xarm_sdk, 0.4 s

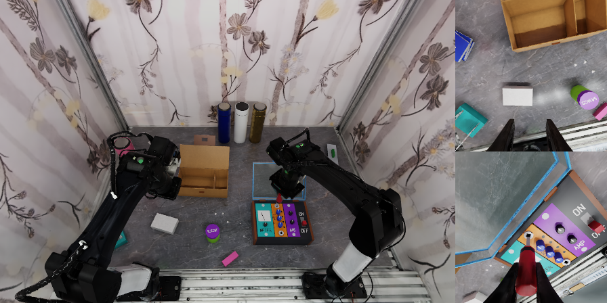R 269 -149 149, -2 0 -100, -77 -63 1, 20. L 250 238 211, 24 -6 -97, -26 -96 0, 35. Camera -116 62 882, 62 -2 -78, -1 -100 1
right.set_servo_cartesian([269.1, -148.8, 148.6, 179.4, 0.8, -50.8])
right.set_gripper_position(167)
left.set_servo_cartesian([250.2, 238.1, 210.6, -179.8, -14.6, -15.3])
left.set_gripper_position(295)

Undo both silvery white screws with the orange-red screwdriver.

right.set_servo_cartesian([269.9, -149.9, 142.3, 179.2, 0.4, -50.5])
right.set_gripper_position(62)
left.set_servo_cartesian([250.1, 238.1, 210.6, -179.7, -14.6, -15.3])
